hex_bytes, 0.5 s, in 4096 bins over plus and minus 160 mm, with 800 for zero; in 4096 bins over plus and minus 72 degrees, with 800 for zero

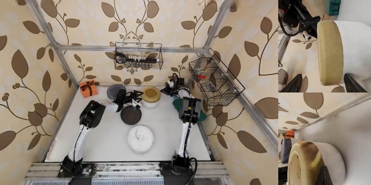R 219 758 696, -67 56 50, 66 75 5, 0. L 32 745 620, 90 14 41, -12 99 -6, 73. Camera 863, 2 75 66, 100 -2 0

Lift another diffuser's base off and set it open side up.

79379383881D7CA80FFFF7FA7F87FC8018007FE37A
